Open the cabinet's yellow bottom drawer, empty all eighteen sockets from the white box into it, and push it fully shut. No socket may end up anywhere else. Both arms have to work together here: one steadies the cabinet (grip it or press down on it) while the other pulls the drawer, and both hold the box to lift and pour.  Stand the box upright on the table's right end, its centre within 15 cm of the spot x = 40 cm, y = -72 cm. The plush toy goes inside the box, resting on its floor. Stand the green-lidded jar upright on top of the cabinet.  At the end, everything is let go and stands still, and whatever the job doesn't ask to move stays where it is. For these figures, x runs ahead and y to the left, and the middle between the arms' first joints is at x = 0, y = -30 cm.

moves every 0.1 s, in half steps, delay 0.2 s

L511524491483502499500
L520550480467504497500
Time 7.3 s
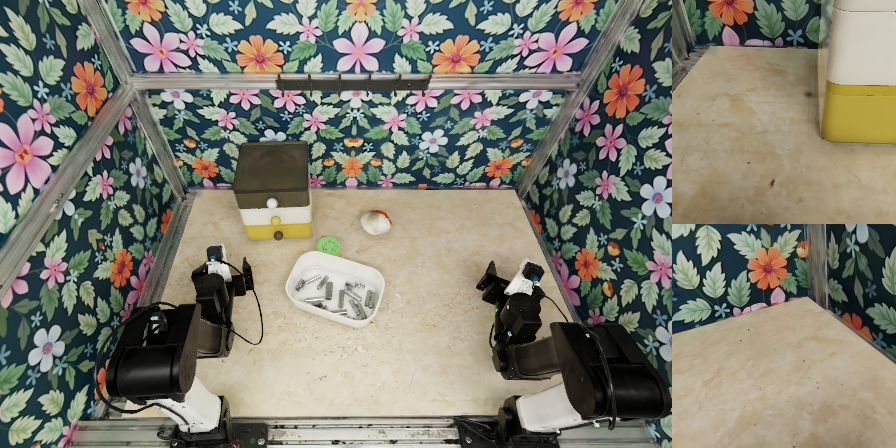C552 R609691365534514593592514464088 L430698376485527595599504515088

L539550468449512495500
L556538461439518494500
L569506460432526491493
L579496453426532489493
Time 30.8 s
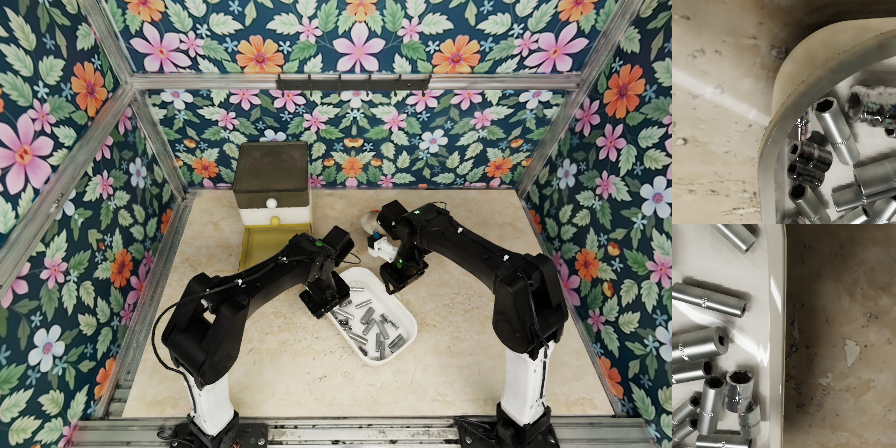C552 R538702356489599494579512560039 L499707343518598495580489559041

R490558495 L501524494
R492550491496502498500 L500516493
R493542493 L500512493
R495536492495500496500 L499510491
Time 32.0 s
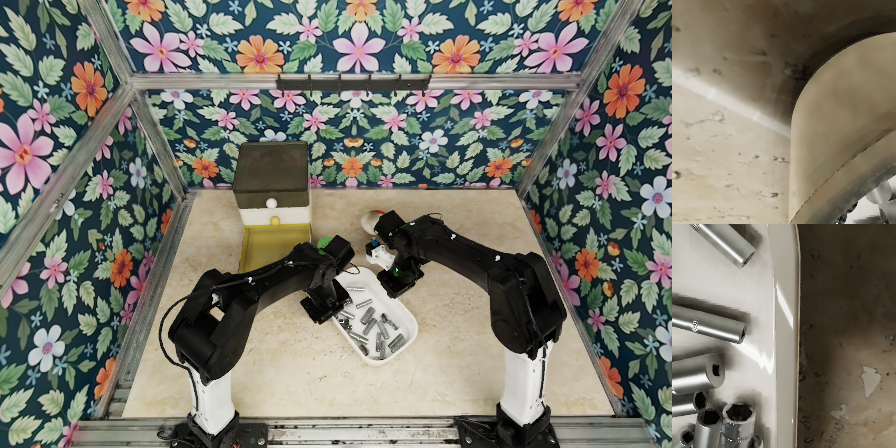C552 R536708356487599495580513559006 L499712342517598494580490559005

R501526494497500495495
R501526494497500495495
R501526494497500495495
R501526494497500495495
R501526494495500496495
R501526494495500496495
R501526494497500495495
R502526496497500495495
R505504492495500496495 L494492494497500502495
R505484490493502497495 L489484490496502505495
R500460493496504498495 L480460494497506507495
R495440496496508498495 L469438496497510509496
R475414509504514502495 L448410512503518512495
R455398522512520507495 L429394527509524513495
R432398535521524510495 L410392542518530517495
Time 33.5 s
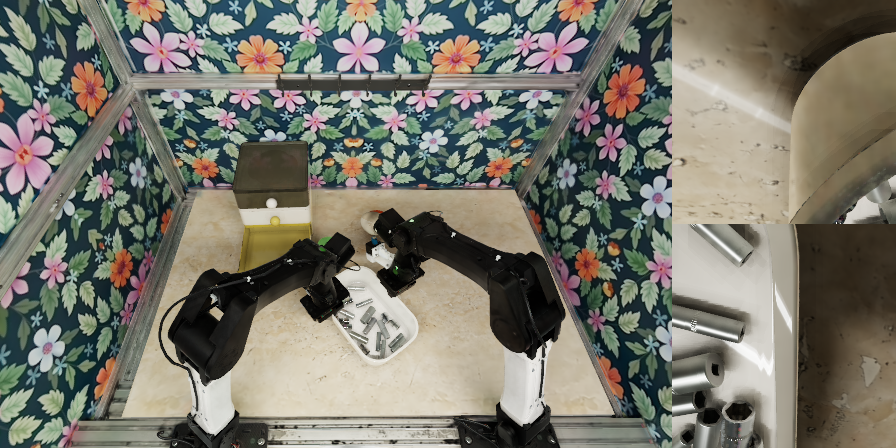C552 R536703356488599494581513557006 L498707343516598493582491557005

R417404542526526514495 L398394549522530519495
R409412547530526516495 L397400555526532521495
R408416553534526519495 L399404561529532519496
R407418558541528519495 L402404569536532519495
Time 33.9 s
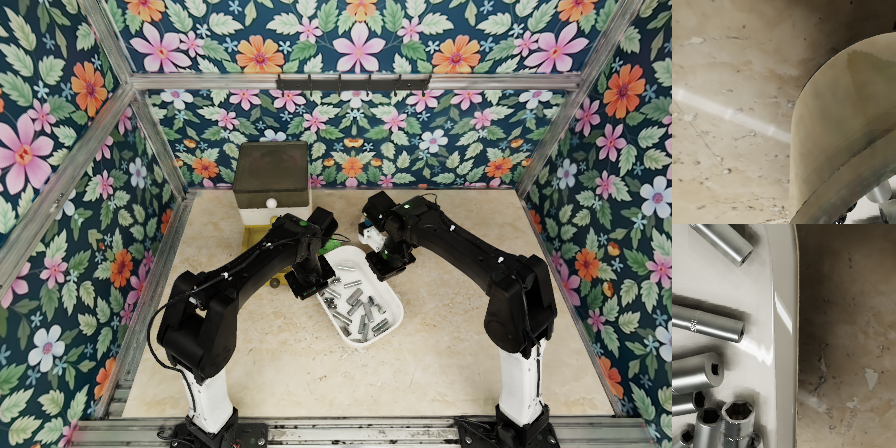C552 R525691361484599505586512549006 L486695353511599501588490547005

R403416563547528522495 L403400578542532520496
R400414570554526525495 L406396583549532521495
R399410575560526526495 L410394589555530519495
R401410576564524525495 L415394586560530518496
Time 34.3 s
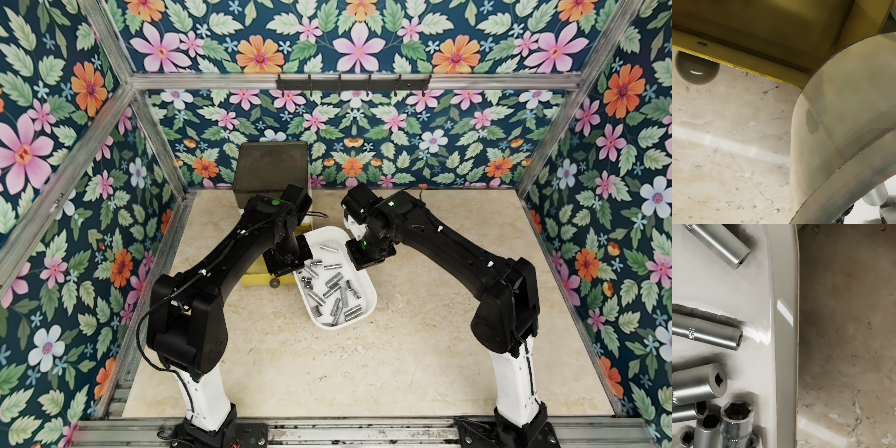C552 R513684367480596521592511539006 L472686364505599513594491534005

R405408578568522525495 L421390587563528516495
R411408577570520524495 L430390586566528514495
R415408574572520523495 L435390583568526513495
R418410572571518518495 L438392581570526512495
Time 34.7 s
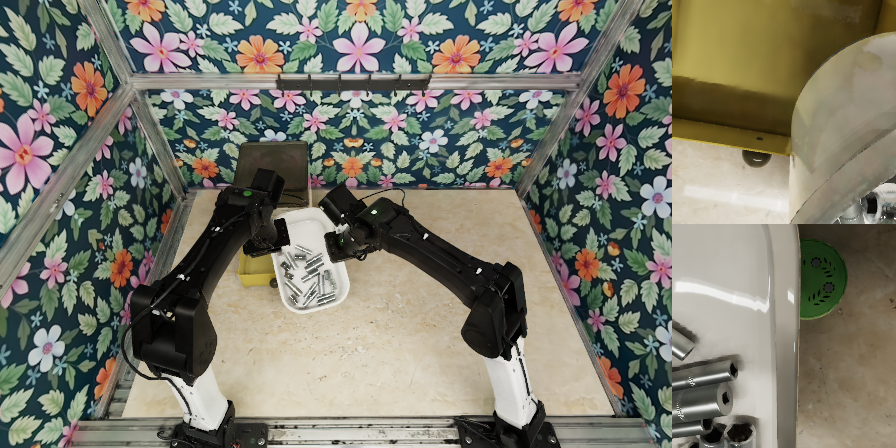C552 R500679373476587543594511531006 L460678374501595532597492522005

R424410571570518516495 L442390580570526512496
R429402575571516514495 L448382581571524511496
R436394577571516514495 L455372584571524511496
R446394571565514512495 L465374575568520509496
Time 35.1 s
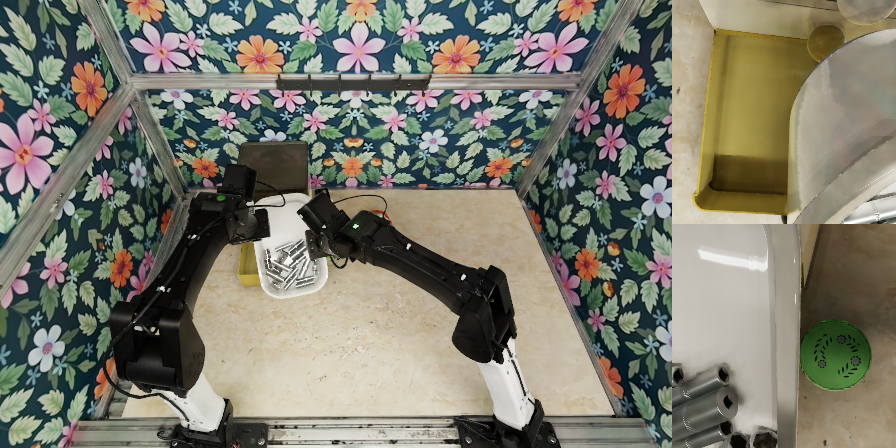C552 R490677379476575562596509526006 L450673382501586551599492512005

R457398562561512510495 L472380563562516507496
R469412544549508506495 L483396544551512505496
R476422532539504505495 L486408530544510505496
R482424524534502504495 L493412522538508504496
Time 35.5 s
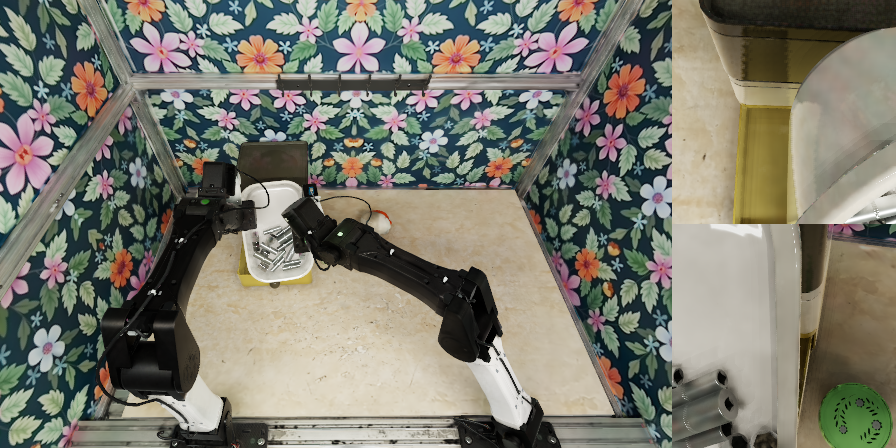C552 R484674385477563575597507523006 L444669390502578563600493506005

R485424521532502505495 L496412519535508503496
R488422522530502506495 L499408520534508504496
R488424522530502506495 L499408520534508504496
R487424520529502508495 L498410518532506505496
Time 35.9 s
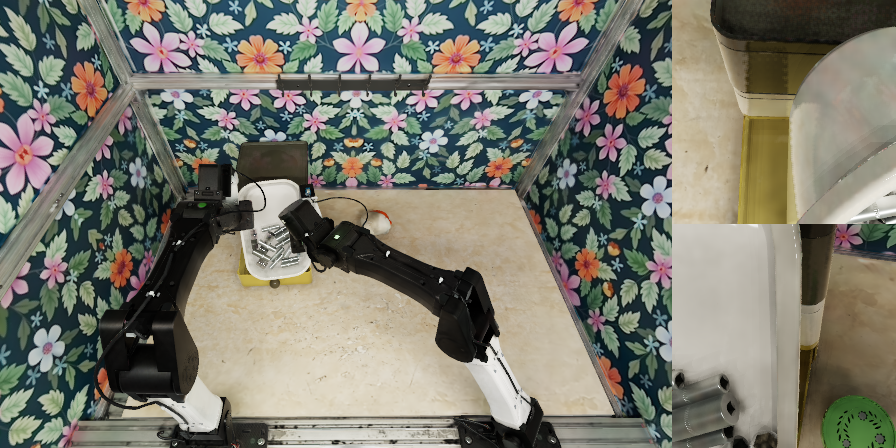C552 R483674386478561576597506523006 L443669390502576565600492506005

R487426520528502506495 L498410518532506505496
R489430519526502507495 L499416517529506505496
R494440516522502505495 L503428515527506504496
R499456513515502505495 L505446516520504501496
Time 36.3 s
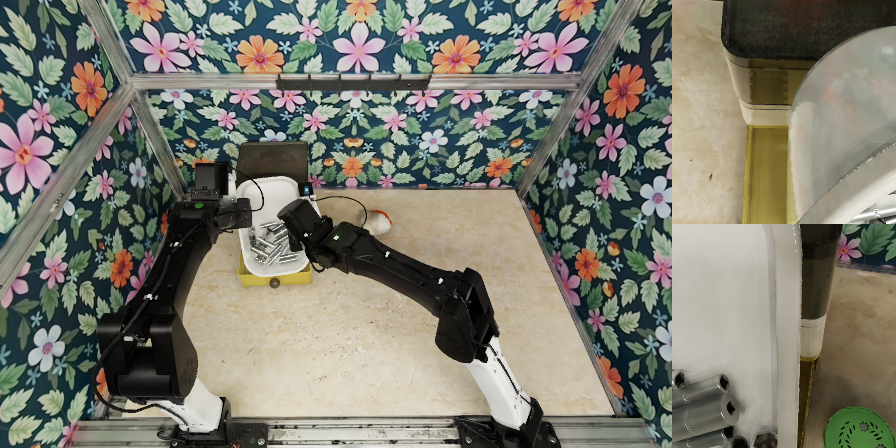C552 R481670387477556580597505524006 L441665391502572569600493505005

R504472509508502502495 L509466511513504501496
R505482504 L510480508507504500496
R506490501 L509490503
R506496498 L509494503
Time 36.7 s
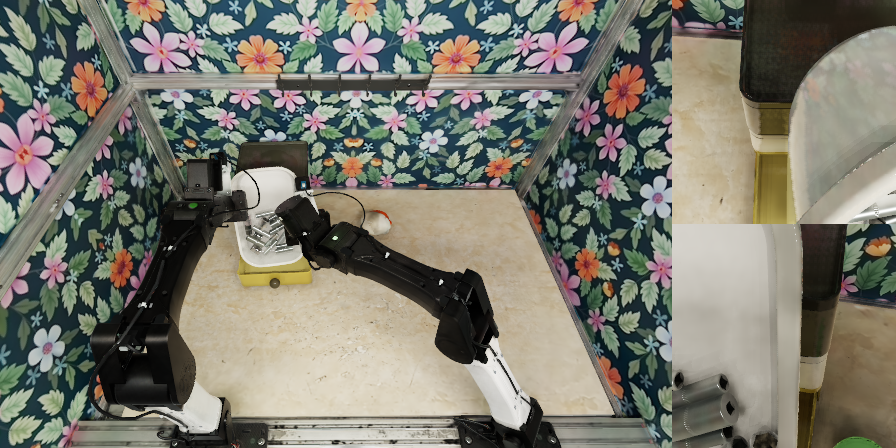C552 R480665388477550584597505523006 L441659392501567574600494504005

R503498498 L508498502
R503498498 L508498502
R503498498 L508498502
L506498501
